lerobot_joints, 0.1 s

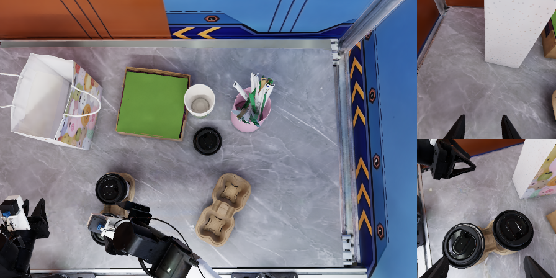R joints 60 90 77 -28 -7 -6, 210 97 225, 27 71 -65, 93 -36 0, 79. L joints 10 34 27 -28 6 4, 248 336 152, 81 5 -58, 7 -100 0, 38. Camera 288 -137 1152, 14 0 -99, -1 -100 0
{"right_j1.pos": 59.6, "right_j2.pos": 90.0, "right_j3.pos": 77.0, "right_j4.pos": -28.4, "right_j5.pos": -7.2, "right_j6.pos": -5.8, "right_grip.pos": 84, "left_j1.pos": 10.3, "left_j2.pos": 34.3, "left_j3.pos": 26.7, "left_j4.pos": -28.2, "left_j5.pos": 6.2, "left_j6.pos": 3.8, "left_grip.pos": 41}

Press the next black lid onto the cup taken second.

{"right_j1.pos": 59.7, "right_j2.pos": 90.2, "right_j3.pos": 77.0, "right_j4.pos": -28.6, "right_j5.pos": -6.9, "right_j6.pos": -5.5, "right_grip.pos": 85, "left_j1.pos": 10.3, "left_j2.pos": 34.3, "left_j3.pos": 26.7, "left_j4.pos": -28.2, "left_j5.pos": 6.2, "left_j6.pos": 3.8, "left_grip.pos": 41}
